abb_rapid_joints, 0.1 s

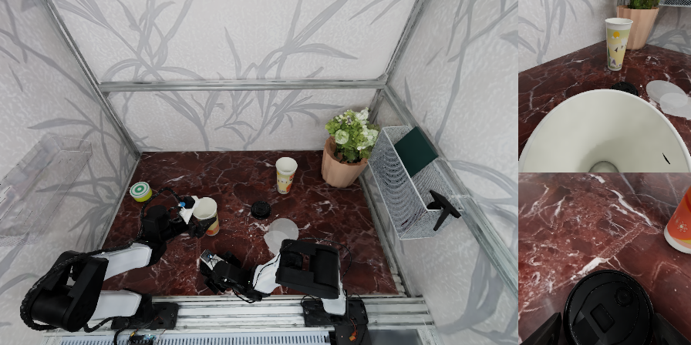R joints 76 110 40 30 17 13, 149 100 21, 46 64 -61, 82 -58 2, 84. L joints -14 78 19 40 34 11, 309 126 139, 61 -74 -28, -77 -64 1, 79. Camera -124 -66 894, 63 0 -77, -2 -100 -1
T_ROB_R: MoveAbsJ [76.1,109.7,39.5,29.7,17.3,13.2], vmax, fine, tool0;
T_ROB_R: g_MoveTo 84.3;
T_ROB_L: MoveAbsJ [-14.4,78.0,19.1,39.6,34.3,10.7], vmax, fine, tool0;
T_ROB_L: g_MoveTo 79.4;

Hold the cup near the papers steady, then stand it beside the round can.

T_ROB_R: MoveAbsJ [75.5,111.4,40.5,32.9,17.4,12.6], vmax, fine, tool0;
T_ROB_R: g_MoveTo 84.8;
T_ROB_L: g_MoveTo 77.7;
